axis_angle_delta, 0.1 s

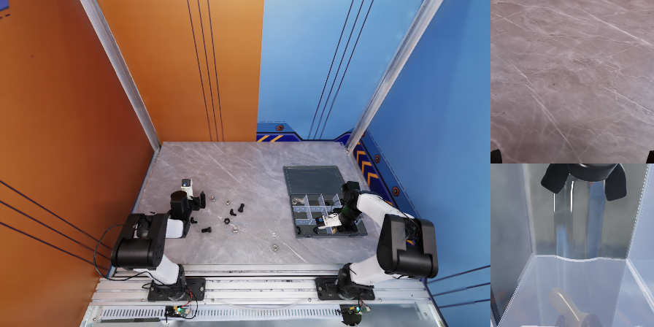R 222 -343 30, -2 -1 -100, 100 3 -2, 19. L 377 305 70, 90 1 -44, -1 -100 -5, 95. Camera -123 56 875, 65 0 -76, 0 -100 0

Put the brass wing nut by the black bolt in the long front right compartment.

right position: 0.0 0.2 0.2; rotation: 0.38 -0.89 0.23 0.7; gripper: 0.0
left position: 0.0 0.0 0.0
